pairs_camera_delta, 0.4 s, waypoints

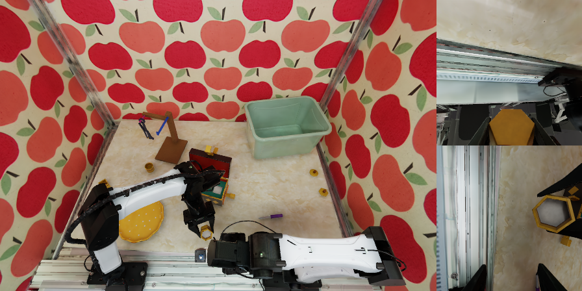R 24 329 665, -30 32 90, -4 -95 32, 57. L -42 294 714, 27 91 30, 94 -32 12, 42. Camera 885, -1 -61 -79

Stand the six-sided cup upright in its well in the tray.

R: position x=-34 y=-6 z=-15 rotation rx=+16.1 ry=+7.1 rz=-6.4 grip=+1 | L: position x=+1 y=+0 z=-1 rotation rx=-0.4 ry=+0.0 rz=-0.1 grip=-42
